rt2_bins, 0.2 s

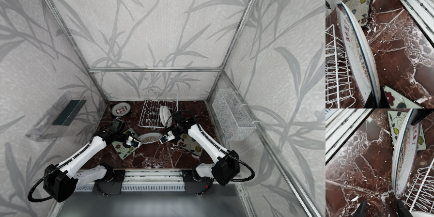R 192 -89 204, -4 61 -79, 80 50 34, 40. L 182 103 176, 8 -71 -70, -83 34 -43, 4. Camera -127 -72 905, 64 1 -77, 0 -100 -1

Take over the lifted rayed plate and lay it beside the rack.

0 129 128 129 128 128 128 145 128 128 128 128 128 128 255
